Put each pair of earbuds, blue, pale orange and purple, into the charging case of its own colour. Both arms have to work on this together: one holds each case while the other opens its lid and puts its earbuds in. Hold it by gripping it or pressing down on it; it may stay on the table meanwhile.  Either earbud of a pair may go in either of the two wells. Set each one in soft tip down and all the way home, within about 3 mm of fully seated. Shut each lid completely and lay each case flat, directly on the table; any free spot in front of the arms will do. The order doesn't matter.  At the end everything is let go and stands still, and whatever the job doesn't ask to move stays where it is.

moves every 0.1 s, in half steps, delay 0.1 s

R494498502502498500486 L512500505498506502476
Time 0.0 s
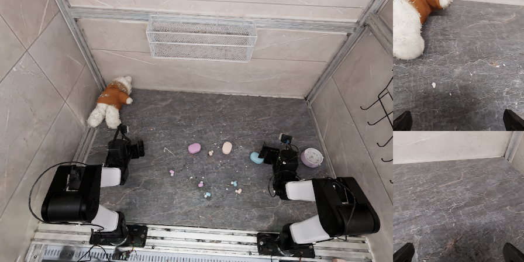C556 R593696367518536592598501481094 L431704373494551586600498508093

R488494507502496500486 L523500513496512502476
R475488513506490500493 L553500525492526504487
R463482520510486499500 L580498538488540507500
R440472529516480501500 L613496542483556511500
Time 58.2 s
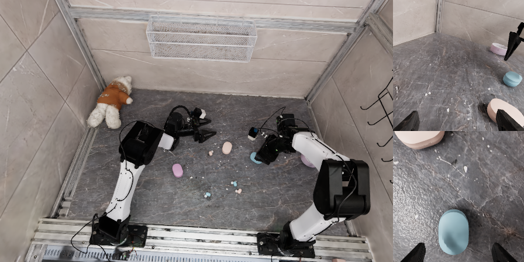C556 R577703359474594522560498580070 L526700391598508520521481404079

R500510492494500502500 L502496492508504498500
R498508492 L500496496
R498506494
R496502496
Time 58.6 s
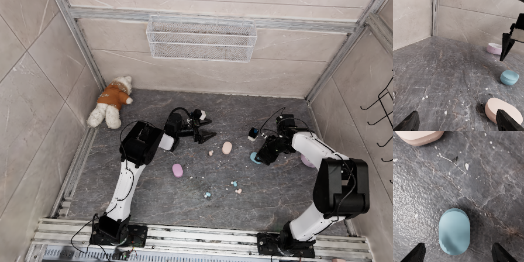C556 R577705359474594521561499580070 L526699390598506518519485403079

R496500498
hold
hold
hold
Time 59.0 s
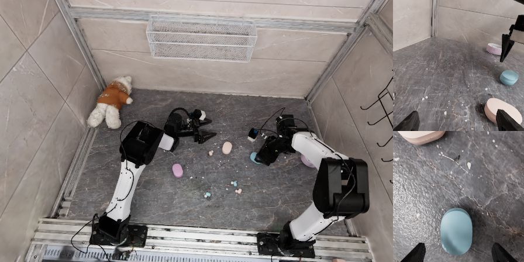C556 R577705358474594520560500580070 L526699390598506518518486403079

hold
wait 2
R498510500
R496518500
R494530502
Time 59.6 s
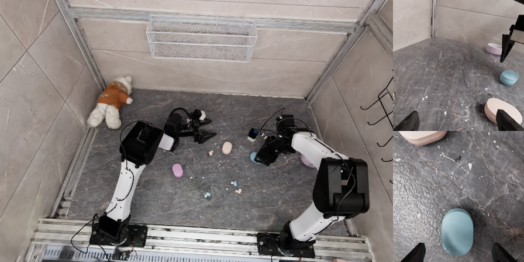C556 R576705358473594520560501580070 L526699390598506518518486403079

R492534506
R492528508
R493520510
R493508512506500500500
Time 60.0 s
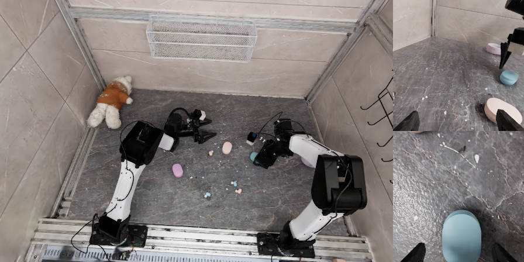C556 R576710357473595517560503580070 L526700390598506518518485403079

R495500512
R497498510
R496498508
R496498508
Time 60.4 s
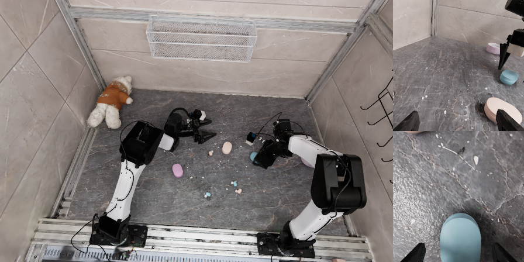C556 R576711357473594519560501580070 L526700390598506518519485403079

R496498506
R496498506
R498500504
hold
hold
